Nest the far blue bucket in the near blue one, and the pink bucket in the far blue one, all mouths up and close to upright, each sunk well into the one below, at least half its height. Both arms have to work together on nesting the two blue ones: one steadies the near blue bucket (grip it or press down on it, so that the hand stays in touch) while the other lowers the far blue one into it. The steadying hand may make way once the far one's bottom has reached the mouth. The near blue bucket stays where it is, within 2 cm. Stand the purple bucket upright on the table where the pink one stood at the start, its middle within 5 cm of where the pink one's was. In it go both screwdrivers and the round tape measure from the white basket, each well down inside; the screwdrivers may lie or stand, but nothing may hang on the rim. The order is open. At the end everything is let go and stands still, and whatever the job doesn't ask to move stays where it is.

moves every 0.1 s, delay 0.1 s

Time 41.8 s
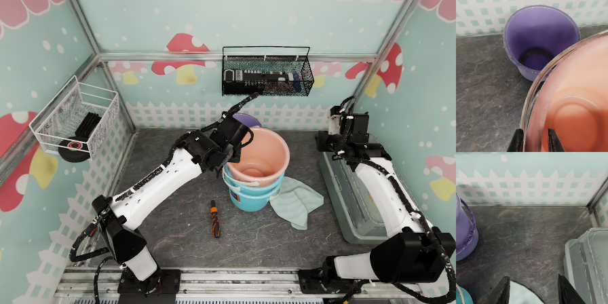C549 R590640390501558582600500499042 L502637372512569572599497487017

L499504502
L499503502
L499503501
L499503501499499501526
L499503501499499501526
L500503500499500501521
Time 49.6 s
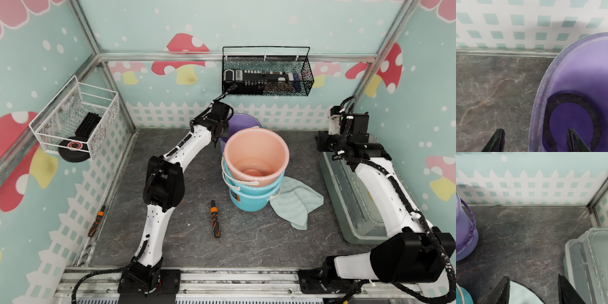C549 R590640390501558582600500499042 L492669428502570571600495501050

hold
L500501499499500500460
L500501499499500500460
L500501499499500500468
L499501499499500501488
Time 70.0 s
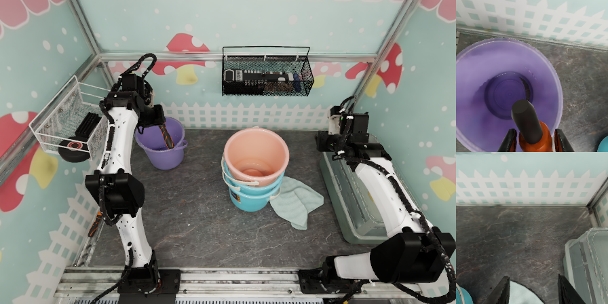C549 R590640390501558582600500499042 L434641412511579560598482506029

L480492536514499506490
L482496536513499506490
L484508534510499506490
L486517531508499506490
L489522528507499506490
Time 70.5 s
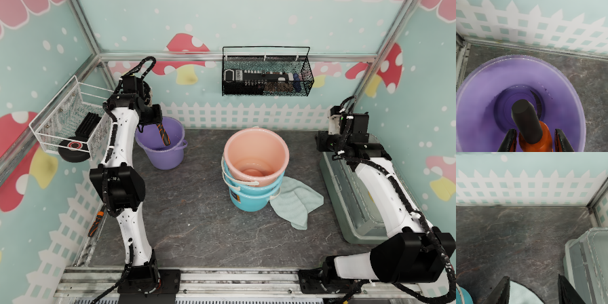C549 R590640390501558582600500499042 L429650420505579562599487508029

L491510524509499505490
L492508524509500504490
L494509523510500504490
L494516524509500505490
L495512521508500504490
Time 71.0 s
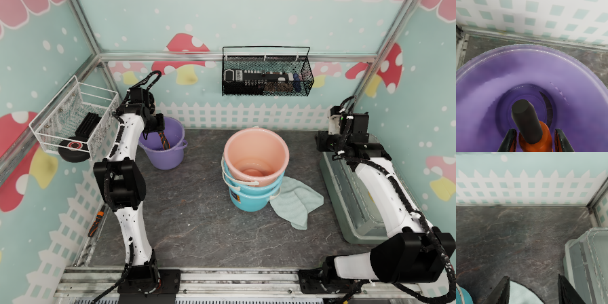C549 R590640390501558582600500499042 L427665423501581558599491511029

L494511521508501504490
L494511522509501504490
L495515520508501504490
L496517519507501504490
L496514518507501504490
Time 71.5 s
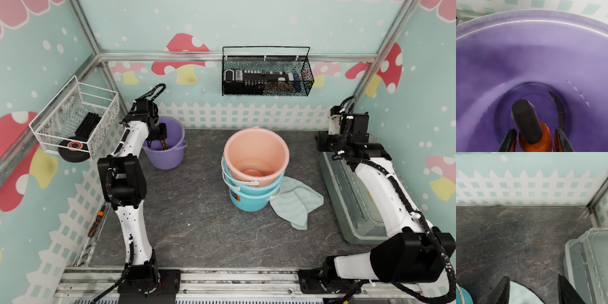C549 R590640390501558582600500499042 L426679424498583555599495512029

L497507517507501504490
L498499517508501503490
L498496517509501503490
L499495516508501502490
L500495515508502502490
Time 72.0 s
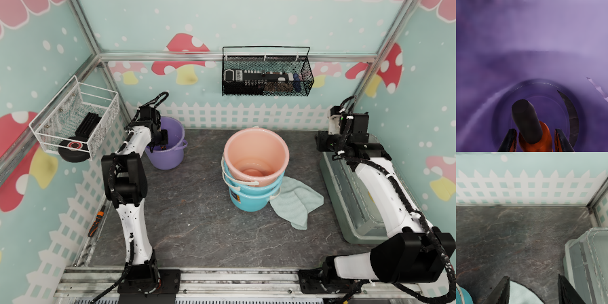C549 R590640390501558582600500499042 L424687424495584554599497513029

L501494515508502502490
L501494515507502502490
L500494515507502502490
L500494515507502502490
L500492514507502502490
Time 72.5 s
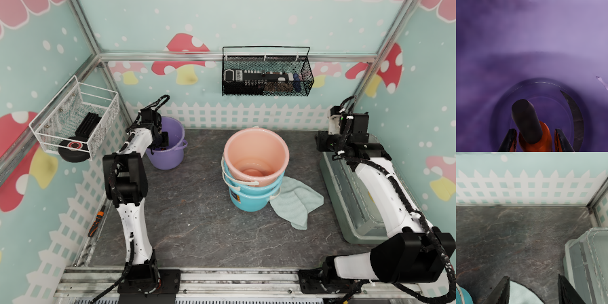C549 R590640390501558582600500499042 L424689425495584554599498513029

L501493513507501502490
L501493513507501502490
L500492513506501502490
L500492512506501501490
L500492511506501501490
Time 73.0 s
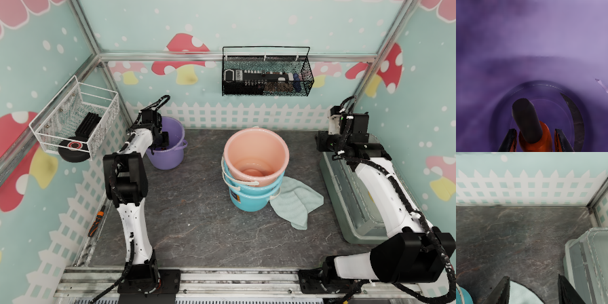C549 R590640390501558582600500499042 L424689425494583555599498513029

L500492511505501501490
L500493508504501501490
L501494506503501500490
L501494504
L500495503
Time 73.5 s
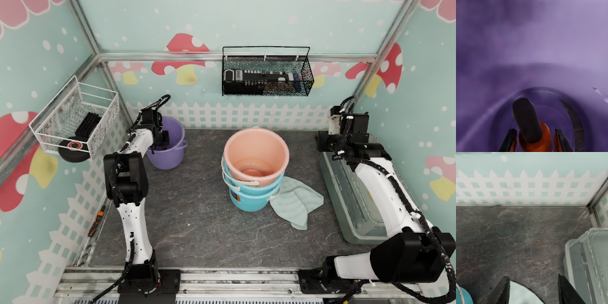C549 R590640390501558582600500499042 L424689428494581558599499512029

L500495502
L501496501
L501496501
L500496501
L500496501
L500496501
L500497500
hold
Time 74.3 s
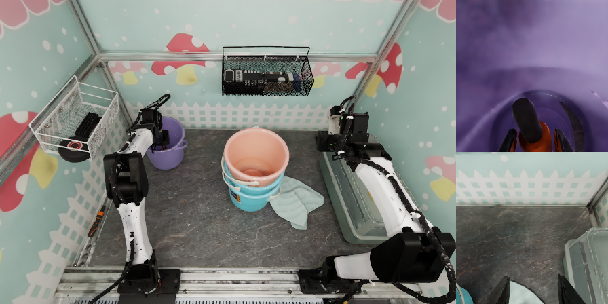C549 R590640390501558582600500499042 L424688428494581559599499512029

hold
hold
L500499499500500500517
L500499499500500500517
L500499499500500500515
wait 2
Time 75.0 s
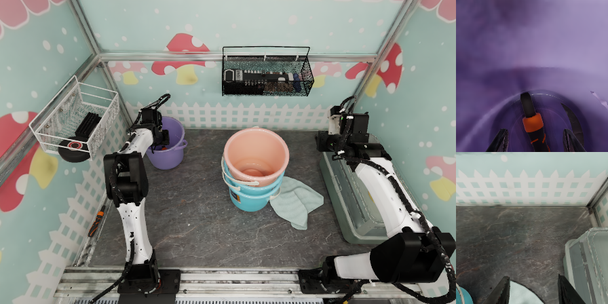C549 R590640390501558582600500499042 L424688428494581559599499512044

hold
L503487498
L506474497
L509454492499500500500
L512440485
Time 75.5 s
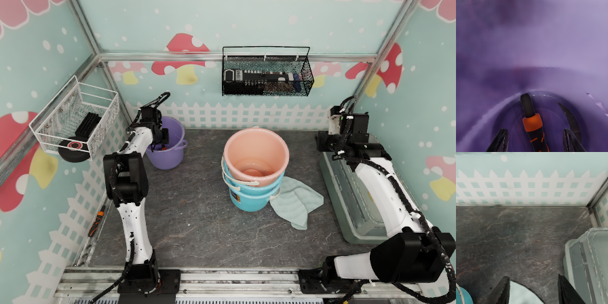C549 R590640390501558582600500499042 L425683429494580560599499511044

L510433473
L506430463
L499442449494498502500
L493456439490497504500
L488478436487497506500
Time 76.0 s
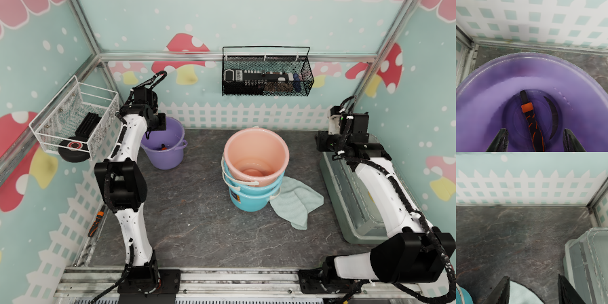C549 R590640390501558582600500499042 L428653418494579562599500510044

L484494438486497507500
L483505441486497508500
L484513456487497507500
L482515458488497507500
L481517457489497508500
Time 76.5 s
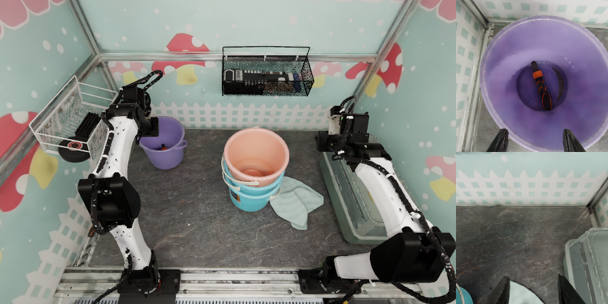C549 R590640390501558582600500499042 L425650403489583555599506511044

L479519449488497508500
L482511460492497507500
L481514464493497508493
L481523464492497508493
L479533460490497509500
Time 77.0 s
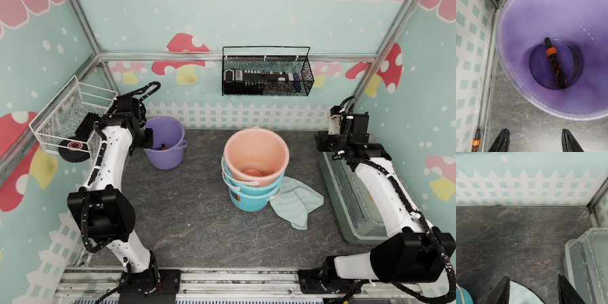C549 R590640390501558582600500499042 L420656386482587546598514512038

L482525470492498507500
L482523474494498508500
L481525475495498508500
L479533468493497509500
L482525475494497508500
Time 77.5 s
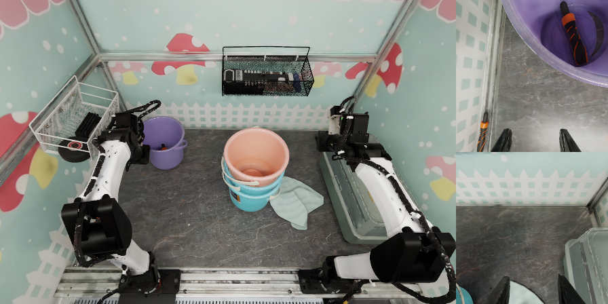C549 R590640390501558582600500499042 L415667375475589538597521512038

L481525477495498508494
L480527477495498508494
L478535471493498508500
L482526477494498507500
L481526478494498507500
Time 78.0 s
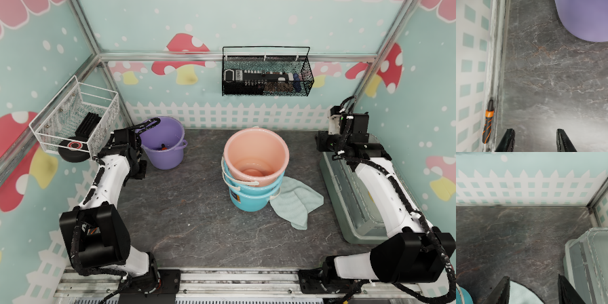C549 R590640390501558582600500499042 L410677368470590533595527512033

L480528478495498508500
L477535471493498508500
L482528476493498507500
L479525478494499507494
L476525478494499507494
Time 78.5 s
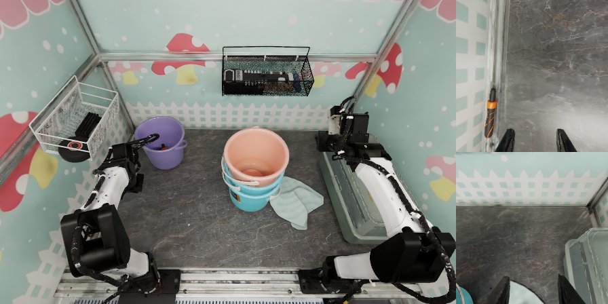C549 R590640390501558582600500499042 L405686361465589528594533512030

L472532471492499507500
L478525476493499506500
L475520478493500505500
L470518478493500503500
L463522472491500502500
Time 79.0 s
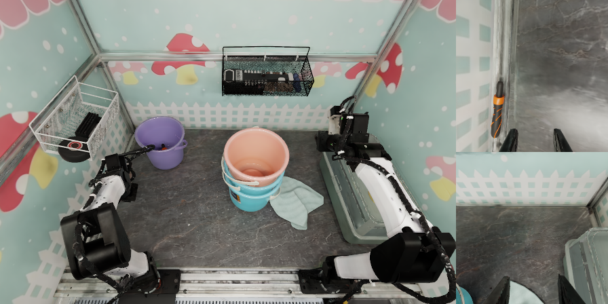C549 R590640390501558582600500499042 L394693354460588524591539512027

L475523476490501501500
L478524480489503498500
L478523484490504496500
L475521484490503496500
L475515487492502497500
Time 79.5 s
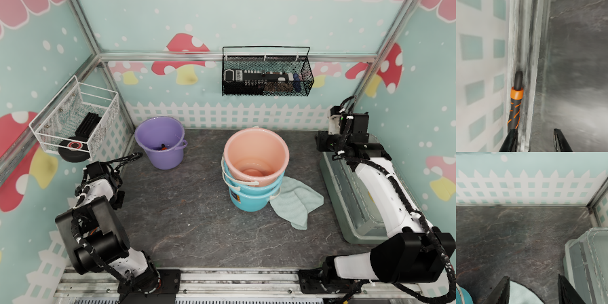C549 R590640390501558582600500499042 L382699347460590514591539510027

L484509494495503498500
L488510496495503497500
L490512496495502496500
L491513495494501496500
L493513494494501496500
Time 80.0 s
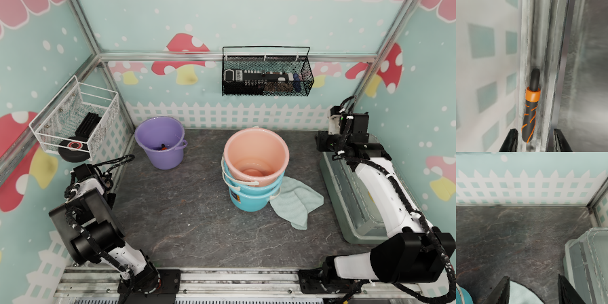C549 R590640390501558582600500499042 L375701347461591512592539507027

L495512494495501496500
L495512493495500496500
L495512493495500496500
L497512493495500496500
L499511493495500496500
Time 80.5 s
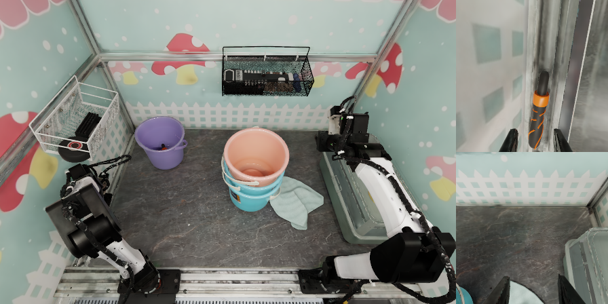C549 R590640390501558582600500499042 L371702347461592511592538506027

L502510492495500496500
L503510492496500496500
L504510491496500496500
L504510491496500496500
L505510492496499496500
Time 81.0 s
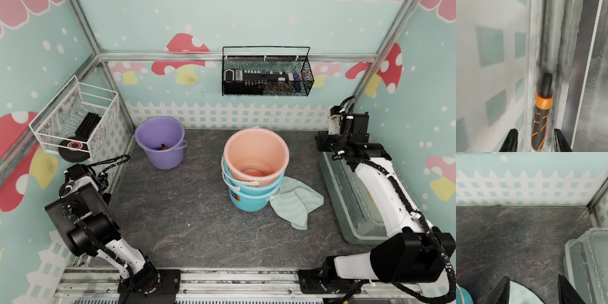C549 R590640390501558582600500499042 L371702347462592511592538505027

L505509492496499496500
L504507494497500497500
L502504496
L501501498
hold
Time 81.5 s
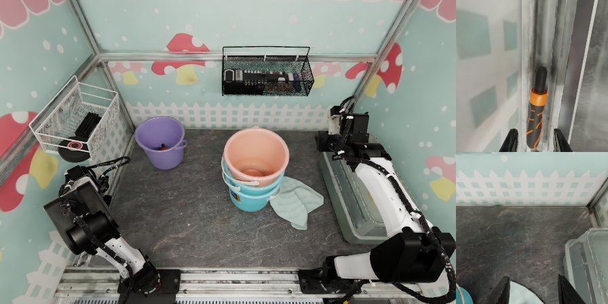C549 R590640390501558582600500499042 L372704345465593508594535504027

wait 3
L501499513500500502500
L502498525500500504500
L497508525500499505500
L493516520500499506500
L488520509500497505500
L487516506501497505500
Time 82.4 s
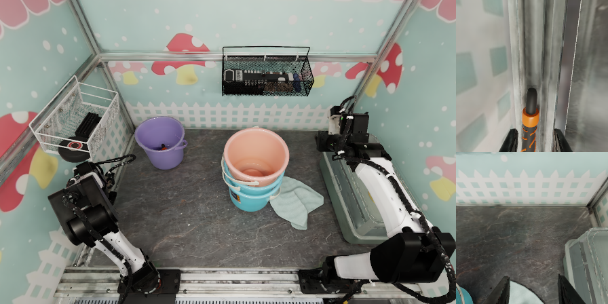C549 R590640390501558582600500499042 L372710352464593507593536501027

L487512505501497505500
L487510504502497505500
L488510502501497504500
L489510501500498503500
L490509500500498503500
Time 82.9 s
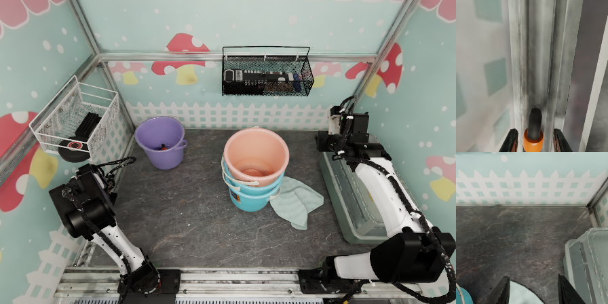C549 R590640390501558582600500499042 L370714354463592508593537502027

L490508501500498503500
L490507502500499503500
L491505502500499503500
L492502502501499503500
L492499502501499503500
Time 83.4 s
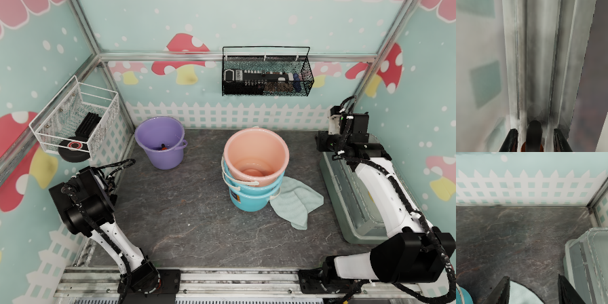C549 R590640390501558582600500499042 L369718354463593507593537503027

L493498502501499503500
L494498502501499503500
L494499502500499503500
L495499501
L496499500
